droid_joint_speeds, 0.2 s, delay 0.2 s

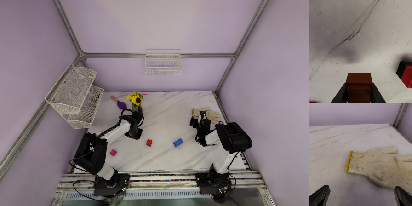R joints 6 104 23 60 17 4, 403 -303 59, 92 -19 -35, -19 -98 5, 93. L joints -27 89 57 -51 -2 -12, 257 177 64, 12 -3 -99, -26 -96 0, 31. Camera -127 59 890, 64 -2 -77, -2 -100 1

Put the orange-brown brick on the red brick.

[0.00, 0.00, 0.00, 0.00, 0.00, 0.00, 0.00, -0.56, 0.27, 0.25, -0.02, -0.03, -0.35, 0.80]
